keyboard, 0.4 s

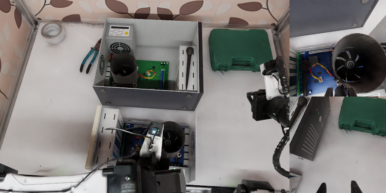R 299 599 269, -12 72 68, 99 1 16, 29. L 12 658 134, 20 74 65, 96 -4 -26, 17. Camera 857, -2 91 41, 100 2 0

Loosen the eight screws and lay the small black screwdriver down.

L> d3 r7 k1 q9 l1 x17
